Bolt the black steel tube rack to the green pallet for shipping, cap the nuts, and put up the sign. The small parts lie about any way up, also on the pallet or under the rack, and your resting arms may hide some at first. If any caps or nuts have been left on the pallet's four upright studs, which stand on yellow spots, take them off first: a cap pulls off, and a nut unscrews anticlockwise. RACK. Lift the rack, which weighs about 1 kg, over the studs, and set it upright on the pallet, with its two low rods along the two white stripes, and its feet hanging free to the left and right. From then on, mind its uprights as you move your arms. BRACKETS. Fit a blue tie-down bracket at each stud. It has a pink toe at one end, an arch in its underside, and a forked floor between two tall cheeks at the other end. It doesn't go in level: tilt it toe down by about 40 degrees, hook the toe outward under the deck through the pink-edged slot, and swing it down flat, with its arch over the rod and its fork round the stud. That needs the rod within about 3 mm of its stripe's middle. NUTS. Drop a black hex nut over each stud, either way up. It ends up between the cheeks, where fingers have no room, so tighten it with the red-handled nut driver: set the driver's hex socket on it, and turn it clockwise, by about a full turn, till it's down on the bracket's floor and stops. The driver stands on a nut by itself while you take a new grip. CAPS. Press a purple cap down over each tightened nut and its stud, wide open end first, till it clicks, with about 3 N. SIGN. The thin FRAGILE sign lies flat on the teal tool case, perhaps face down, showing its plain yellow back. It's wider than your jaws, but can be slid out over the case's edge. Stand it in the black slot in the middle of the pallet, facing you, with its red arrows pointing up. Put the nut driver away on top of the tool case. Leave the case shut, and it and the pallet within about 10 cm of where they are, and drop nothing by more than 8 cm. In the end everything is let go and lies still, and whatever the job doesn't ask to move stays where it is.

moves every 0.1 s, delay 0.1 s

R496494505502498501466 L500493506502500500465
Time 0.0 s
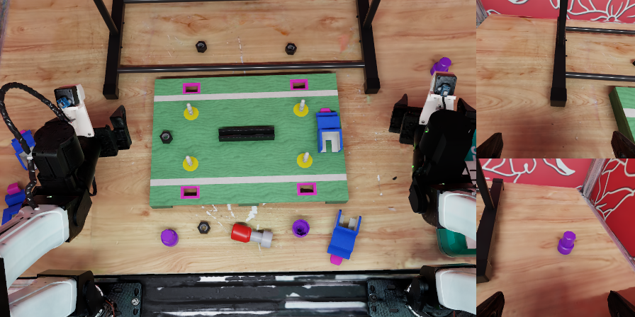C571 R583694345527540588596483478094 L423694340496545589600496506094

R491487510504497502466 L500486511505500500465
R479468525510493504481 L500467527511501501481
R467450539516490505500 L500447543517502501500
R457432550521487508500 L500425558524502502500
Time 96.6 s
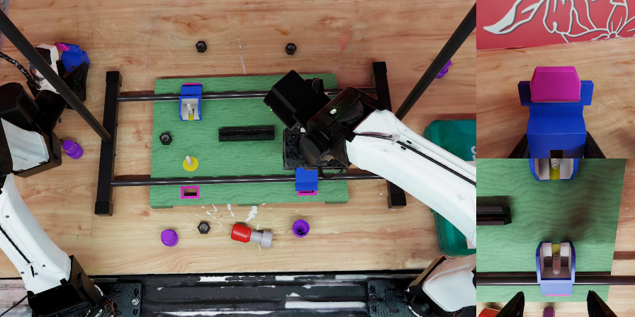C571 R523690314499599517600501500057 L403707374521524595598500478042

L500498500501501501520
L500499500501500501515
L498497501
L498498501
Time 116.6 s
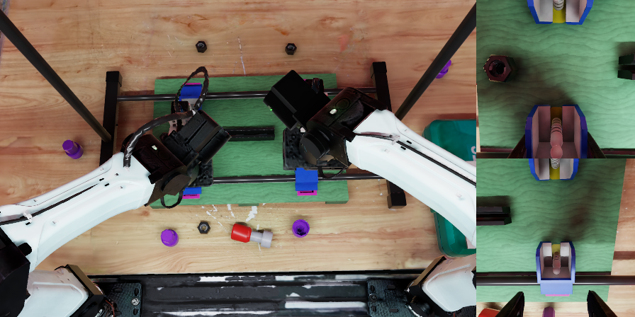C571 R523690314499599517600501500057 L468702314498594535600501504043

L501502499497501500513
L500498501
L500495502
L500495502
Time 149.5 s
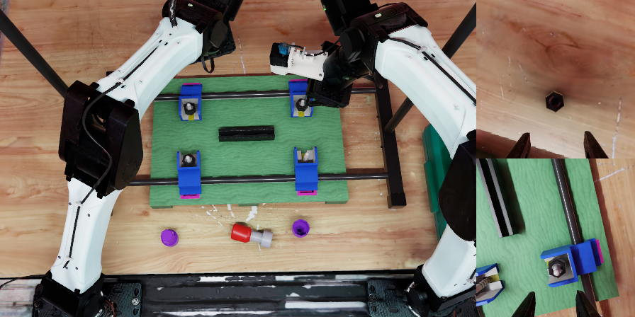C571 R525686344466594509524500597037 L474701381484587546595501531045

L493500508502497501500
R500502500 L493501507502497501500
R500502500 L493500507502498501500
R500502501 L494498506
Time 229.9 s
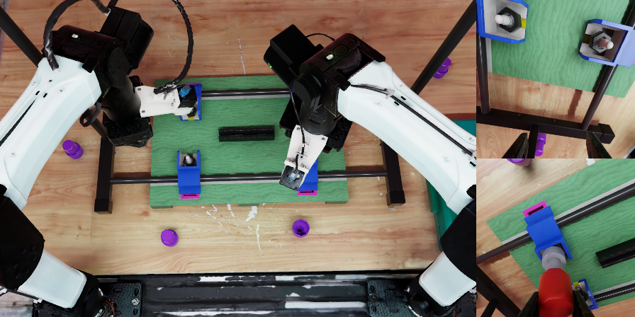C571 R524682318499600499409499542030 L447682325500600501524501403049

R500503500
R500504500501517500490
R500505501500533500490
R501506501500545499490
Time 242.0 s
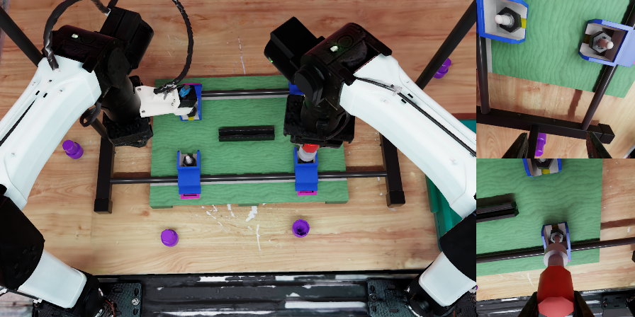C571 R522673316500600496599500490030 L447682325500600501524501403049

R502484516503453501490
R502490521503444501490
R503495522503439501490
R502496523504436501490
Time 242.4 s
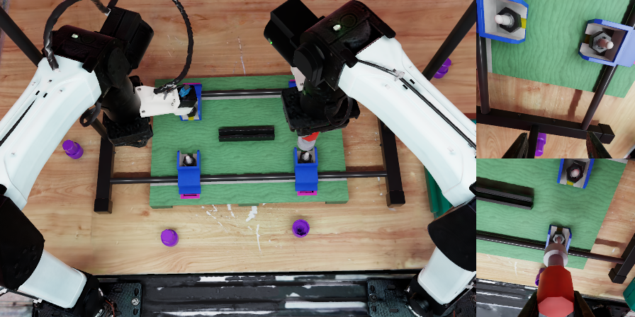C571 R522670321500600496594501534030 L447682325500600501524501403049

R502496523505435502490
R502496524505434502490
R502496525506434502490
R501498526506434502490
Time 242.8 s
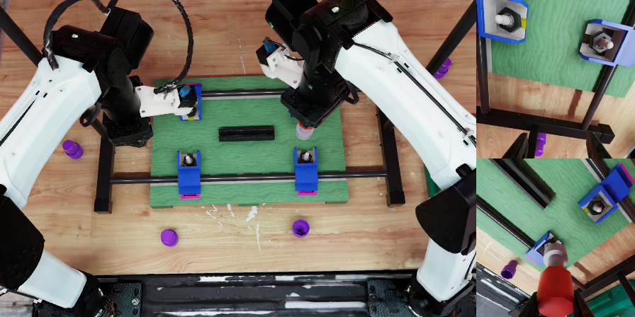C571 R522670326499600497559503581030 L447682325500600501524501403049

R501499525506434501490
R501499526506434501490
R502499526506434500490
R503500525506435500490
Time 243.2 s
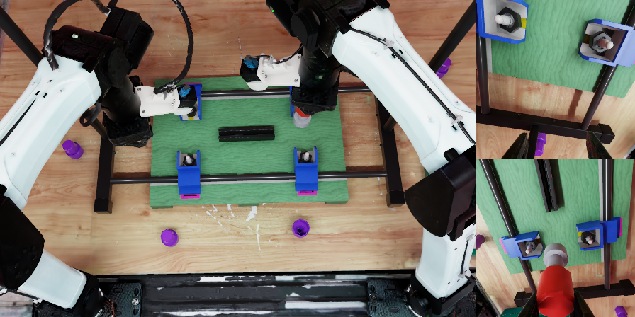C571 R522671332498600498510502599030 L447682325500600501524501403049

R504503524506435500490
R504505524505435499490
R503508525504437499490
R502510527504440499490
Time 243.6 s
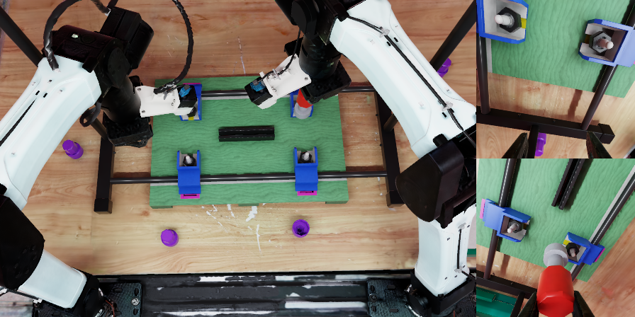C571 R523673339498600499447500585030 L447682325500600501524501403049

R503510520503455499490
R503508515503468499490
R503502511503481499490
R502498510504488500490
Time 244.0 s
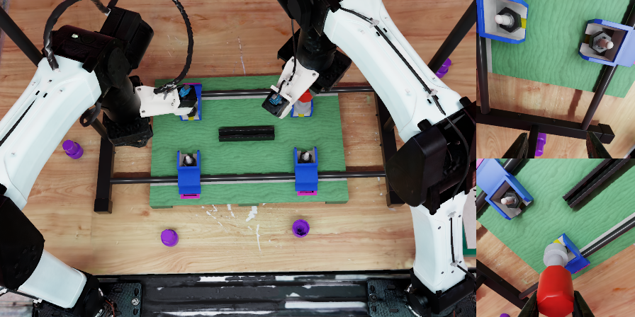C571 R523677342499600497421501561030 L447682325500600501524501403049

R502497509504493500490
R502497507504495500490
R502497507504497499490
R502498507504497499490
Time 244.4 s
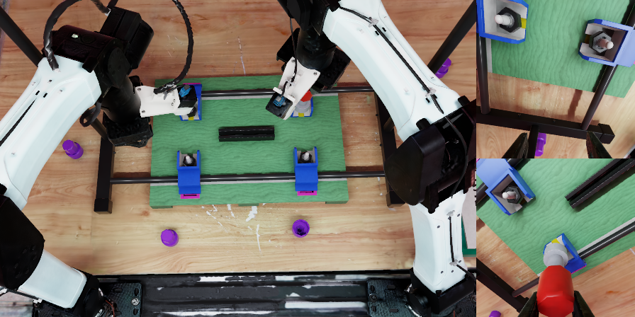C571 R523677343499600497418501557030 L447682325500600501524501403049

R502497507503498500490
R501498505
R501498504
hold
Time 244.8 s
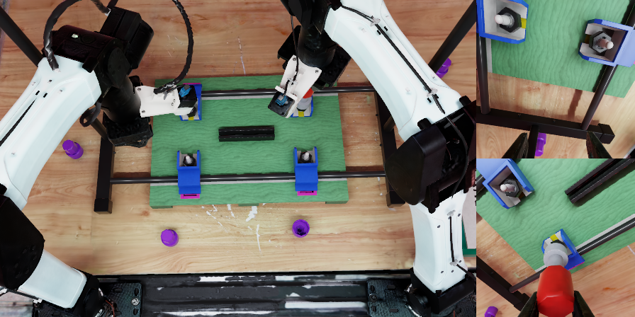C571 R524677345499600500417499556030 L447682325500600501524501403049

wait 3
R500502502
R501505504501500500490
R502508504
R502512503
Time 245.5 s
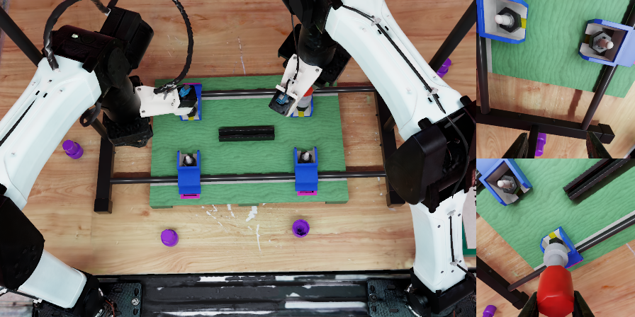C571 R524677346499600501417498556030 L447682325500600501524501403049

R502511500
R501506499
hold
R501500498
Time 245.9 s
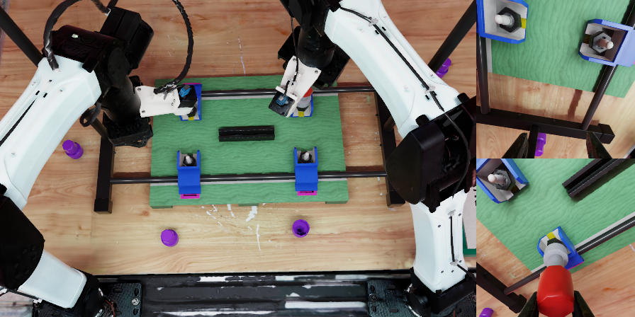C571 R524680347499600501417498556030 L447682325500600501524501403049

R502500497
R502500497
R502499497
R501498498
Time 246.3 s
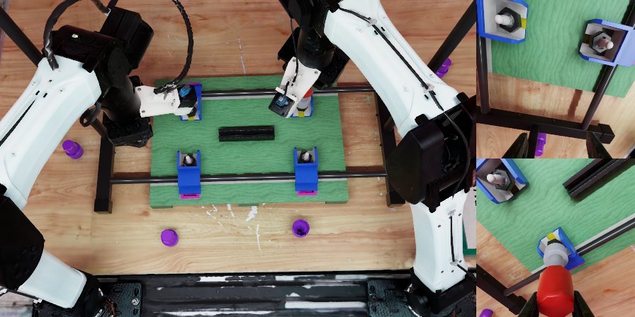C571 R524681346499600500417499556030 L447682325500600501524501403049

R501497499
R501496500
R500495500
R500495500
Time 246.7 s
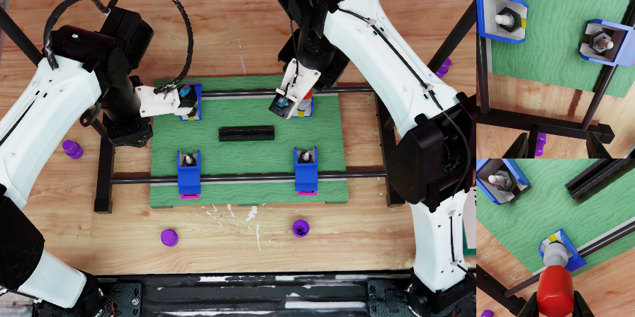C571 R524681346500600500417500556030 L447682325500600501524501403049

R500496500
R500498500
hold
hold
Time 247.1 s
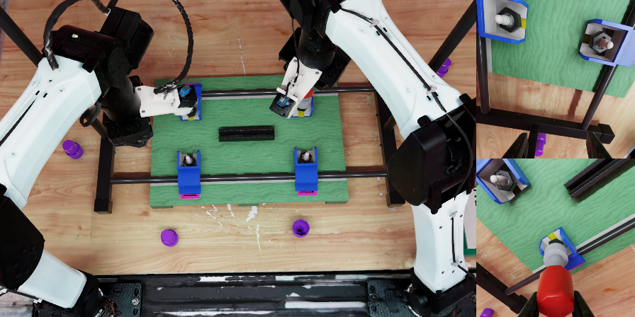C571 R524680346499600501417499556030 L447682325500600501524501403049

hold
R500504501
R500507501
R500510501
R500511500
R500507501
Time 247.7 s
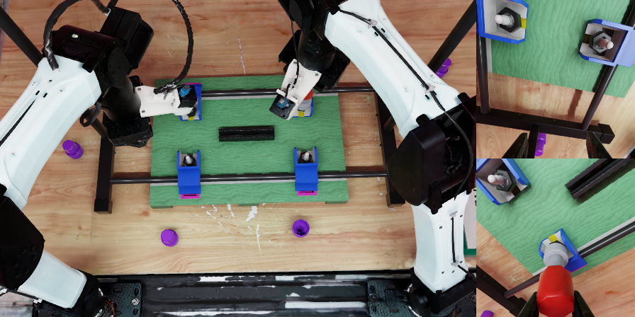C571 R524682346499600501417499556030 L447682325500600501524501403049

R500504500
R500505500499517500490
R500506500499534500490
R501507500498546500490
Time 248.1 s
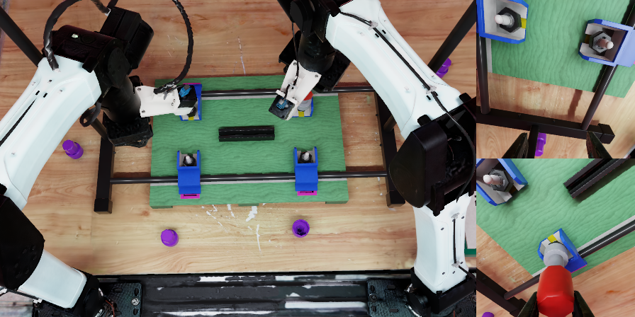C571 R524682346499600501423498563030 L447682325500600501524501403049

R501509499498550500490
R500510499498551500490
R500510499499551500490
R500507499499553500490
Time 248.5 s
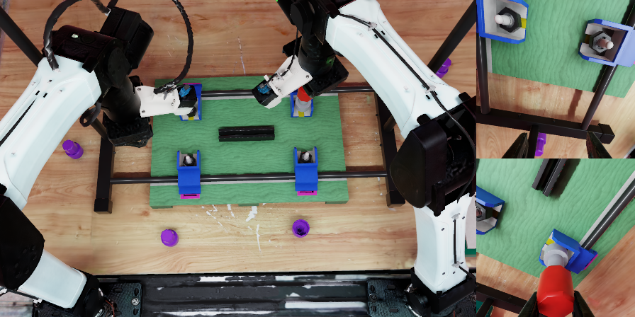C571 R525684345500600501453499588030 L447682325500600501524501403049

R500505499499554500490
R500504498499564500490
R499504497499574500490
R499504497499580501490
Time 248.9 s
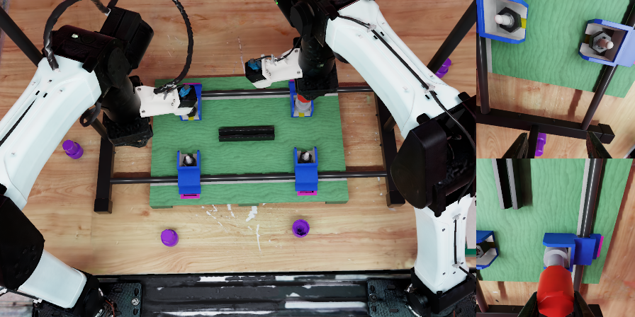C571 R524685344500600500513500599030 L447682325500600501524501403049

R498504497499583500490
R497504497499584500490
R496504497499584500490
R495504498499584500490
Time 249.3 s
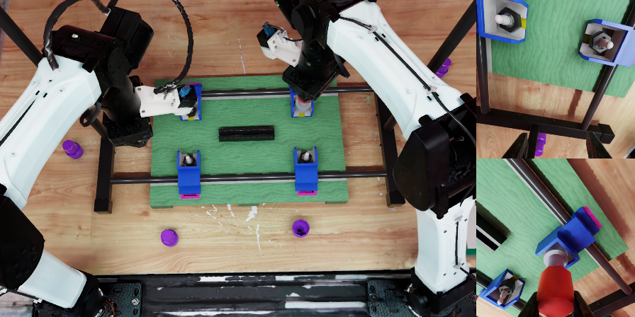C571 R524685344499600500572501569030 L447682325500600501524501403049

R496504499499584500490
R496504500499584499490
R496504500499584499490
R496504501499584498490
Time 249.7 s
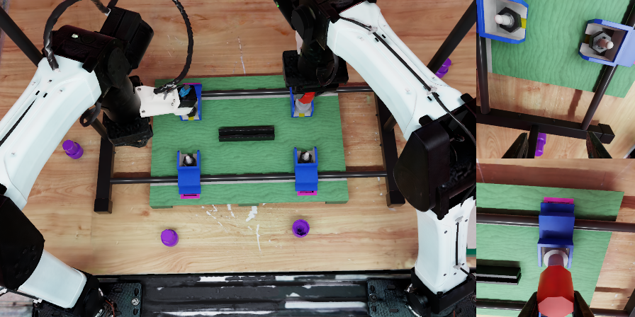C571 R523685344498600499599502488030 L447682325500600501524501403049

R496505501499584498490
R496505502499584498490
R497505503499584498490
R497505504499579498490
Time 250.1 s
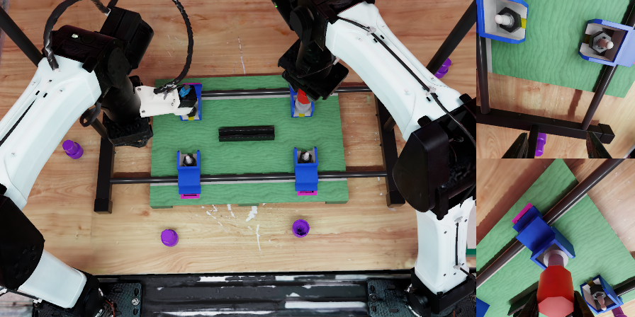C571 R522685344498600499569501427030 L447682325500600501524501403049

R498505504499573498490
R498505503499551498490
R498505503499532498490
R499505502499517497490
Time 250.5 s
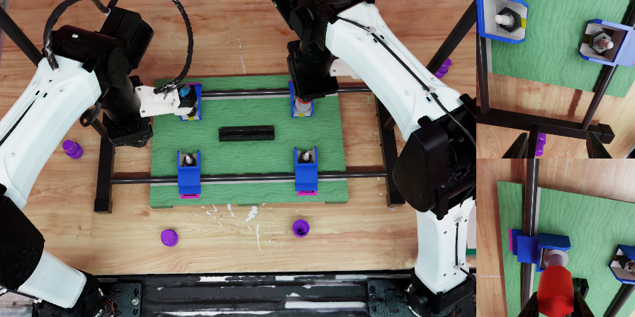C571 R522685345497600500510500401030 L447682325500600501524501403049

R499505502499509497490
R499506502499505497490
R499506501499503497490
R499507501499502497490
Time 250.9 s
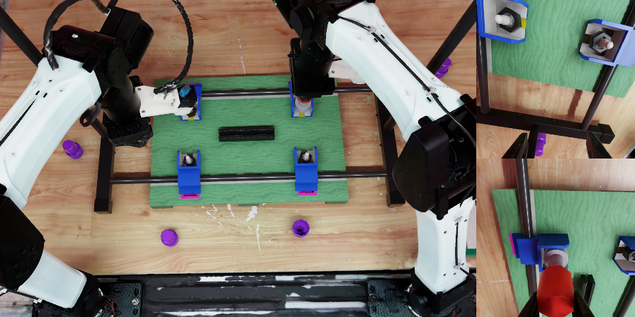C571 R522685346497600500503500400030 L447682325500600501524501403049

R499507501
R500505501
R500502500
R500502500
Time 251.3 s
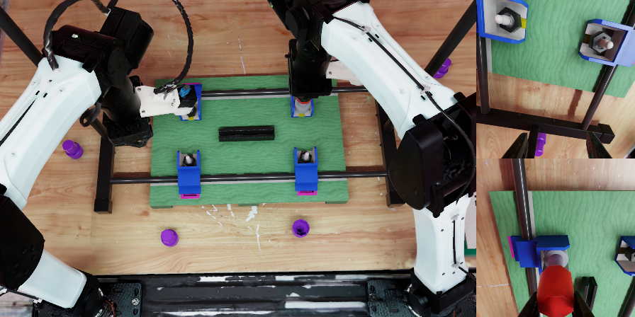C571 R522686346499600500501500400030 L447682325500600501524501403049

R500502500
R500502500
R501502500
R501502500
R501502500
R500502500
R500502500
R500502500
R500502500
R500502500
R500502500
hold
R500502500
hold
R500502500500500500527
R500502500500500500527
R500501500499499500518
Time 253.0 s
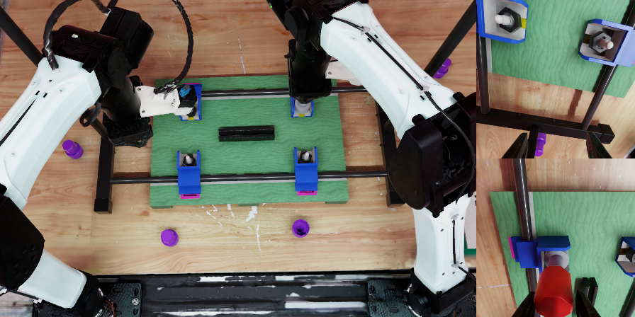C571 R522687346500600500501500400046 L447682325500600501524501403049

R500496499
R499493499
R499492500
R499492499501481502500
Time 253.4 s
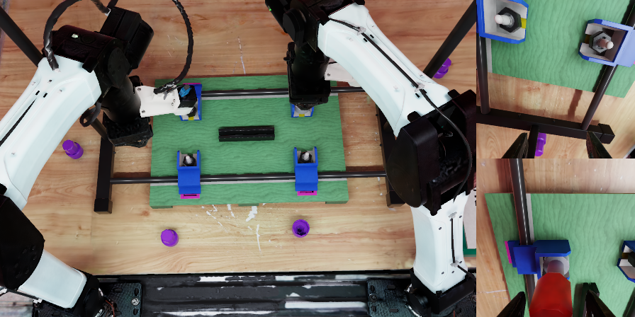C571 R522688346501600499502499400055 L447682325500600501524501403049

R500493498501463501500
R500494497501441501500
R501494496501428501500
R502494495501420501500
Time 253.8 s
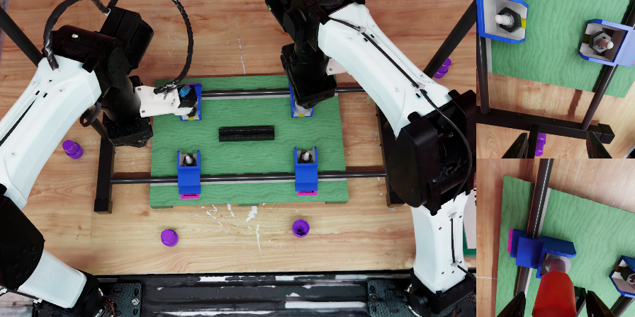C571 R522688346501600499544499410055 L447682325500600501524501403049

R503494495501416501500
R503493495501415501500
R503491497502414502500
R503490498502414502500
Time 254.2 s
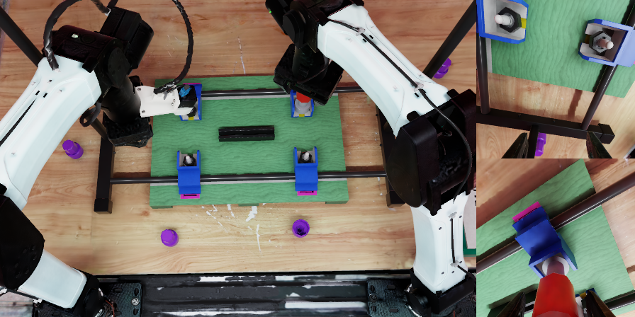C571 R522689344502600498595498469055 L447682325500600501524501403049

R504490499502414503500
R504489500502414503500
R504489500502414503500
R504489501502415503500
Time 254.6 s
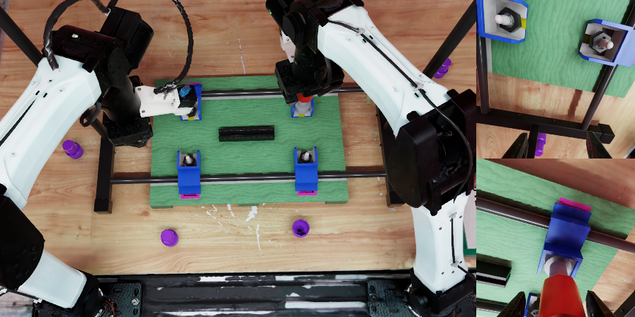C571 R522690344502600498592499540055 L447682325500600501524501403049

R504489501502415503500
R504489502502415503500
R503489503502415503500
R502489503502415503500
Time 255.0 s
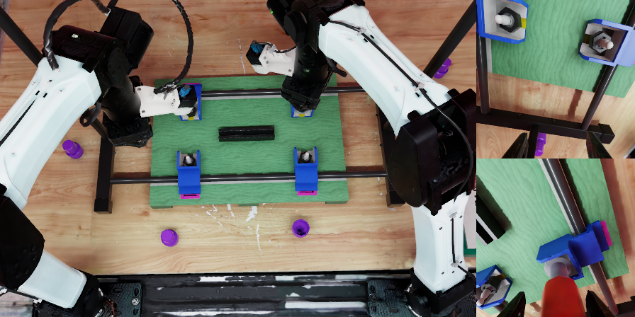C571 R524690344502600498533501594055 L447682325500600501524501403049

R501489504502415503500
R500489504502421503500
R498489505502427504500
R499490504501449503500
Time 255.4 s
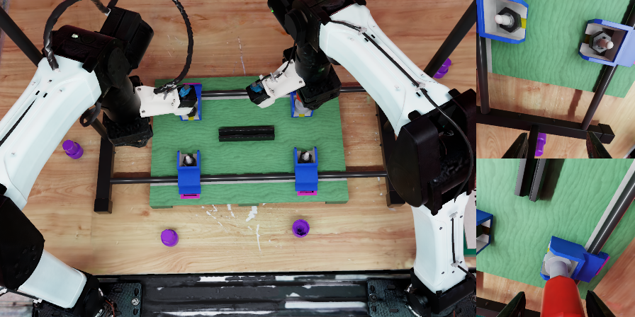C571 R525689345503600499456502590055 L447682325500600501524501403049

R499491503501469503500
R500493501500484503500
R501495499500493502500
R501495499499497502500
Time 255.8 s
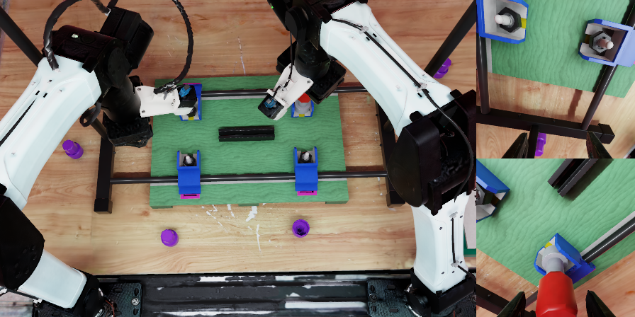C571 R524688346501600501429500570055 L447682325500600501524501403049

R501495499
R500495499
R499496498
R498498497
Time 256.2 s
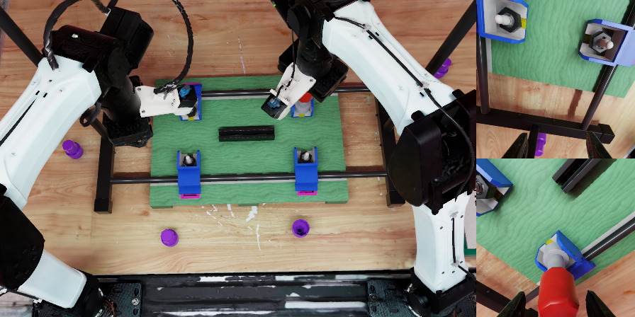C571 R525687346501600501427500569055 L447682325500600501524501403049

R498498498
R498498499
R499498499
hold
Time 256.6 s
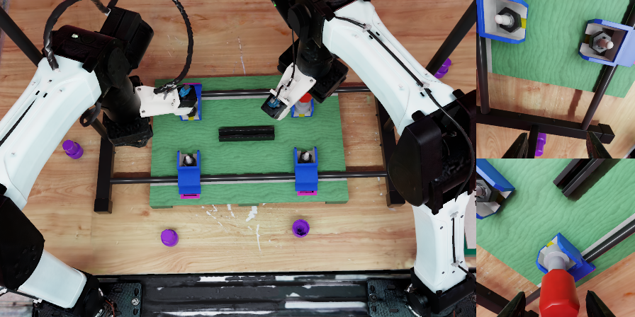C571 R525687346500600500427500569055 L447682325500600501524501403049

hold
hold
R500499500501500500463
R500499500501500500463
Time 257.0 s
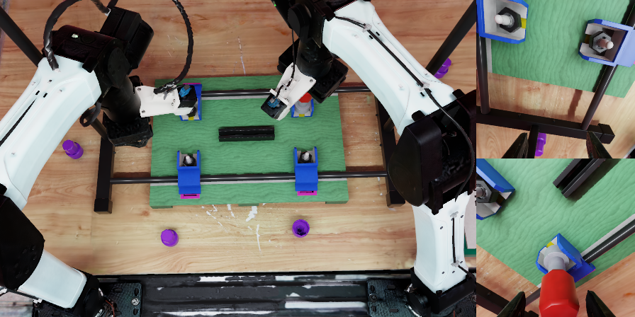C571 R524687346500600500427500569038 L447682325500600501524501403049

R500499500501500500480
R500499500501500500490
R500499500501500500489
R500499500501500500489
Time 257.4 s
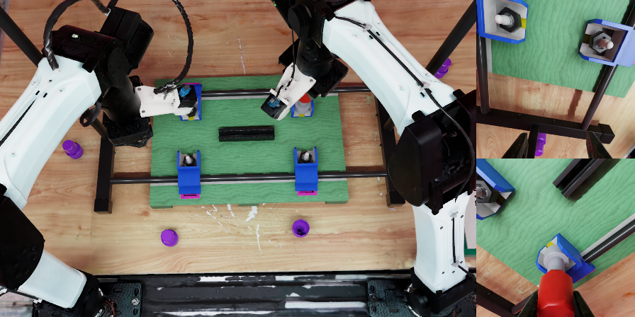C571 R524687346500600500427500569030 L447682325500600501524501403049

hold
hold
R500502500500519500490
R501502500500538500490
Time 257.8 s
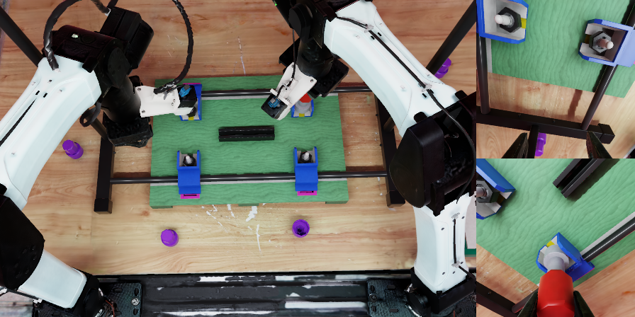C571 R524686346500600500428499570030 L447682325500600501524501403049

R501501499499559500490
R501500499499573500490
R501500498499580500490
R501501497499584500490
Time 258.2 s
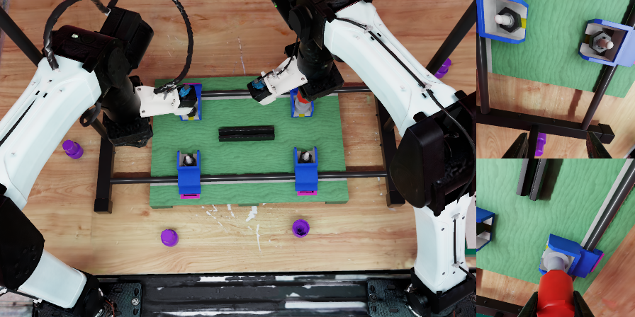C571 R524687345500600500472500596030 L447682325500600501524501403049

R500501497500585500490
R499501498500586500490
R499501498500586500490
R499501499499587500490
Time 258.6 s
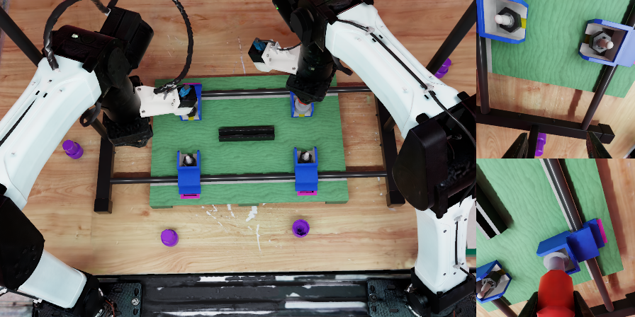C571 R524687344499600500559501581030 L447682325500600501524501403049

R499501499499587499490
R498501499499586499490
R497501500499586499490
R497502500499586499490
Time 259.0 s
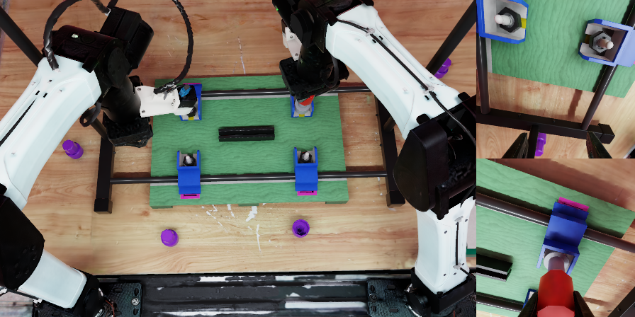C571 R523687344499600499599502512030 L447682325500600501524501403049

R497502501499586499490
R497502502499586499490
R498503502499586499490
R498503503499586498490
